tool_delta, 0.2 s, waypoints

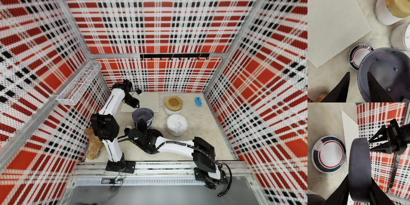R -93 615 324, -16 33 93, 3 -94 34, 35. L -146 603 463, 31 94 15, 80 -17 -58, 41. Camera 796, 0 77 64, 100 1 0

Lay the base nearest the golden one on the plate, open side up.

R499498500501500499465 L500500500500500500499
